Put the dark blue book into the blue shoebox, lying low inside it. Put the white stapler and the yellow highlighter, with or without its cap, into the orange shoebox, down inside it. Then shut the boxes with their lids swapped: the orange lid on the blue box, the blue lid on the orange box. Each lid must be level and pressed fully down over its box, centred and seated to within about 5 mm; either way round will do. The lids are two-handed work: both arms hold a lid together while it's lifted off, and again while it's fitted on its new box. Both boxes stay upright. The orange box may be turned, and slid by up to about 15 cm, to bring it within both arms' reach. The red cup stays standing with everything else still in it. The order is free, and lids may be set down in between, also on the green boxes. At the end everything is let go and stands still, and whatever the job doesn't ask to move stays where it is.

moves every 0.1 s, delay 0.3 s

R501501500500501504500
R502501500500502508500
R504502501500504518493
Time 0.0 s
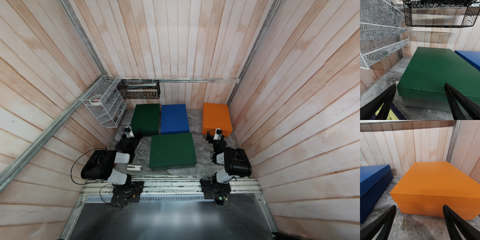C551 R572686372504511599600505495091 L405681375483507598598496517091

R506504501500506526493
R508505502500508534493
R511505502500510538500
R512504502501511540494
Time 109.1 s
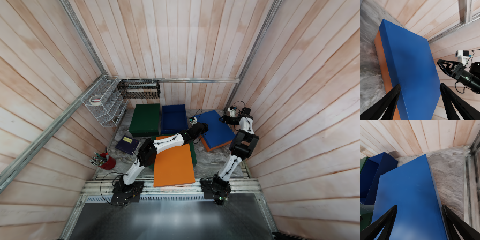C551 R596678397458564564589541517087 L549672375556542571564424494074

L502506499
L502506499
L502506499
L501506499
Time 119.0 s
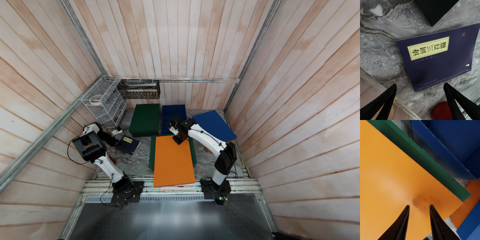C551 R499674344482596519572500570040 L367706358531594511578481441089

L502498501
L501498501
hold
hold
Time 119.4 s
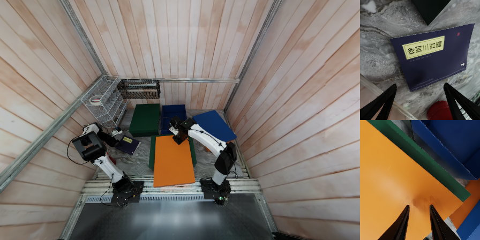C551 R499674344482596519572500570040 L368706357534594510578478442089

hold
L501502502501501499500
L501505503502503498500
L501507503502504497500
L500510503501503497500
L499514502501503498500
L498515502
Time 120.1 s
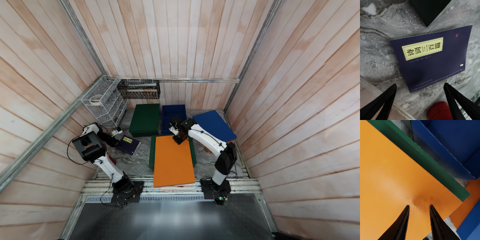C551 R499674344481596519572500570040 L369706357535593510578477441089

L498515502
L497516502
L496516503
L496515503
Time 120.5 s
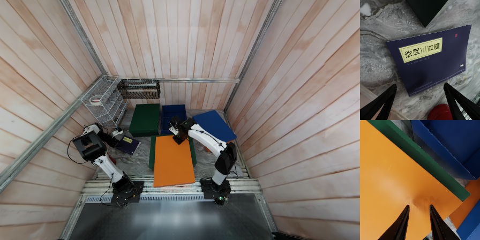C551 R499674344481596519572500570040 L370708357537592510576476440089

L496515503
L496514503
L496514503
L496514503
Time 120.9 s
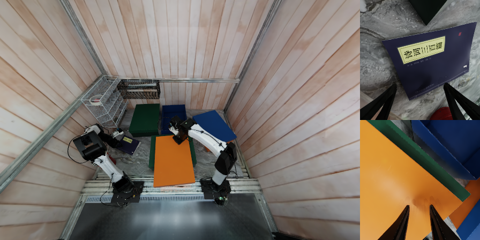C551 R499674344481596519572500570040 L370710357537592510576476440089

L497514502
L497515502
L497515502
L497515502
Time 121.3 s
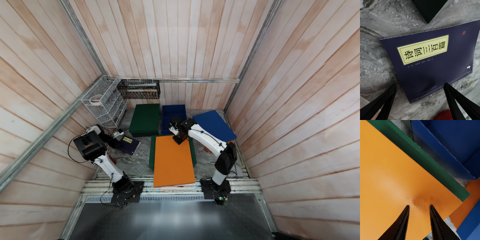C551 R499674344481596519572500570040 L370712357537592510576476440089

L497515502
L500500500500500500500
hold
L500500500
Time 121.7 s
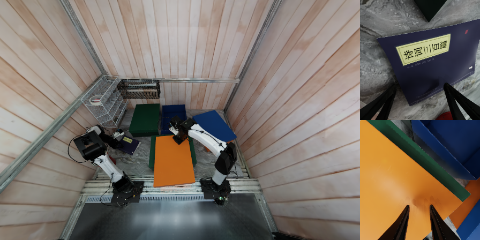C551 R499674344481596519572500570040 L370713357538592510576476440089

hold
L500499500
L500498499
L503497497
L506497495500502500500
L514497490499502501500
L520496487
L525497486498501502500
L527497488498500503500
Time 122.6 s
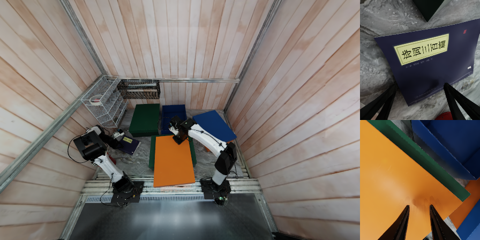C551 R499674344481596519572500570040 L371713355538592510576475440089

L525498493498495504500
L521498496500489504500
L517499501501482505500
L515499504502477505500
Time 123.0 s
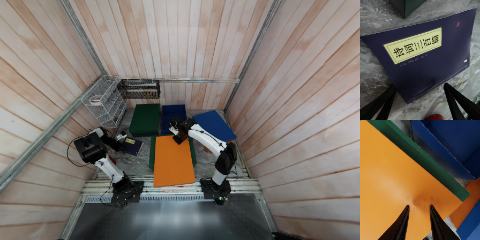C551 R499674344481596519572500570040 L381712349540592507575472440089

R500505500 L515499508503474504500
R500509500 L514498510504473504500
R503516498498500498500 L514498511505472503500
R504519496497500497500 L515498512505472503500
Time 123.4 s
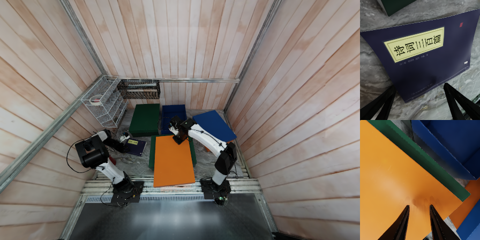C551 R499674344481596519572500570040 L387712346536593511584473453089

R509524491493500493500 L517497510505474502500
R515532486489500489500 L519497508505475502500
R515531486489500489500 L510497509504482502500
R517537484487500486500 L510497507504483502500
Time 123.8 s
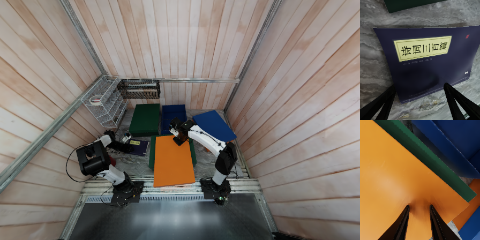C551 R500677343483597518572500570040 L394713345531593520593475474089

R521542481484500484500 L511497506504484502500
R522543480484500483500 L511497504505487502500
R521543480484500483500 L511496504505489502500
R521543480484500483500 L507497507505489502500
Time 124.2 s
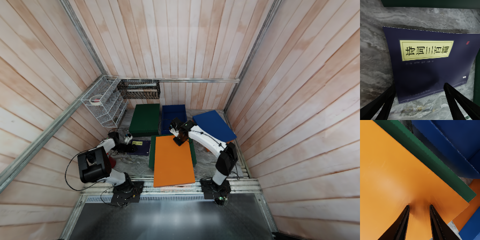C551 R500677343482597518572500570040 L402712344527592526596474492089

R521542479484500484500 L507497507504490502500
R521542479484500484500 L504497508504492502500
R521542479484500484500 L502497508504493502500
R521542480484500483500 L502497508505494503500
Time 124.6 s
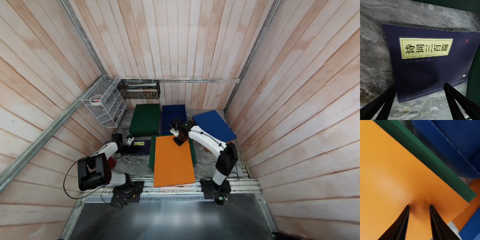C551 R500677343482597518572500570040 L407712341527592529596472500089

R521542480484500483500 L503497508505494503500
R521542480484500483500 L502496509505495503500
R521543479483500483500 L503496508505496501500
R521542479483500483500 L505496508505497500500
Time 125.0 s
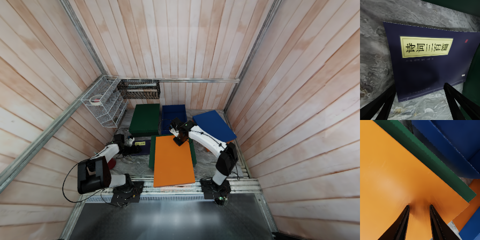C551 R500677343482597519572500570040 L409712341526592530596472504089

R521542479483500483500 L505496508504498500500
R521542480484500483500 L505496508504499500500
R521542480484500483500 L505496508504500499500
R521542479484500483500 L505496507504501499500
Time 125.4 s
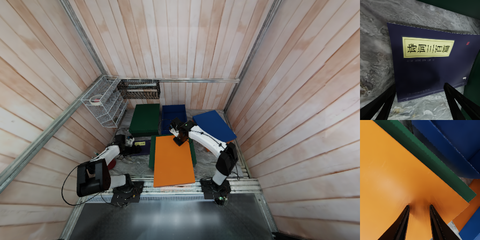C551 R500677343482597519572500570040 L409712341522592533596474508089

R521543479483500483500 L505496507504501499500
R521542479483500483500 L505496507504501499500
R521542479483500483500 L505496507504501499500
R521542480484500483500 L504496506503501499500
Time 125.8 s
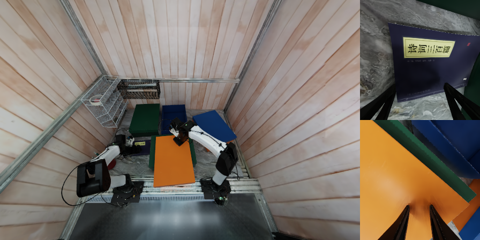C551 R500677343482597519572500570040 L409712341521592533596474509089

R521542480484500483500 L504497504
R521542480484500483500 L504497504
R521542479483500483500 L504497504502501498500
R521542479483500483500 L502497503
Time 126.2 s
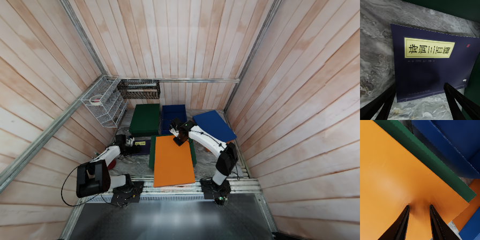C551 R500677343482597519572500570040 L409712342521592534596475509089

R521542479483500483500 L499497502502501499500
R521543480484500483500 L496497504503501500500
R521542480484500483500 L493497507504500501500
R521542480484500483500 L492497520506499501500
R521542479483500483500 L491497530509499501500
R521542479483500483500 L491497535510499501500
R521543479483500483500 L493496538511499501500
R521543480484500483500 L495496536510499501500
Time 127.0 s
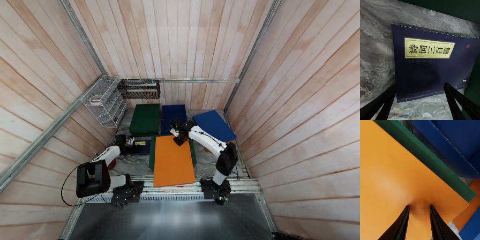C551 R500677343482597519572500570040 L409712342521591535596475509089

R521542480484500483500 L497497531508499501500
R521542480484499483500 L502498523506500500500
R521543479483499484500 L507498517505502499500
R521542479483500484500 L508498513504502498500
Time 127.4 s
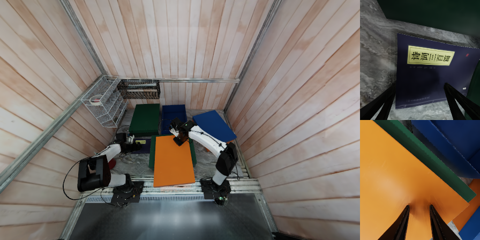C551 R500677343482597519572500570040 L408712349519589541596475510089

R521543480483500483500 L511498512504503496500
R521542480484500483500 L514498511504505495500
R521542480484500483500 L515498510504505494500
R521542480484500483500 L516497509504506493500
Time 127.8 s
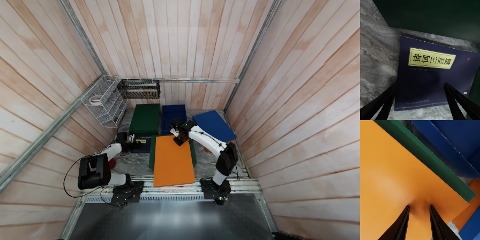C551 R500677343482597519572500570040 L408713352517589543596476511089

R520542480484499484500 L517497509503506493500
R520542480484499484500 L517497509503506493500
R520543480484499484500 L517497508503506493500
R520542480484499484500 L517497508503506493500
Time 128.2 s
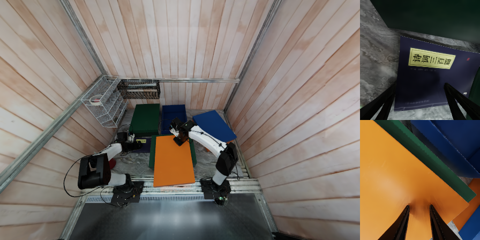C551 R500677343483597519572499569040 L408713352518589543596476510090

R520542480484499484500 L517497508503506493500
R520542480484499484500 L516497508503506493500
R520542480484499484500 L516497508503506493500
R520542480484499484500 L516497508503506493500
R520542480484499484500 L516497508503506493500
R520542480484499484500 L516497506503506493500
R520542480484499484500 L515497503503505494500
R520542480484499484500 L514497498503505494500
R520542480484499484500 L512497492503504495500
R520542480484499484500 L511498488503504496500
R520542480484499484500 L509498486502503497500
R520543480484499484500 L504498490501503497500
R520542480484499484500 L500499491500502498500
R520542480484499484500 L493501491
